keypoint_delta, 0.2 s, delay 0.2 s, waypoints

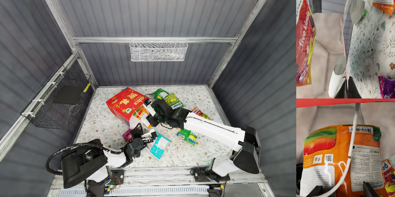R 11 598 344, -48 74 47, 69 -1 72, 50. L -61 673 320, 6 14 99, 13 98 -15, 2. Camera 797, 0 78 63, 100 0 0

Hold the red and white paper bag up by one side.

R478524531502499500493500493 L500500500499496500500504499
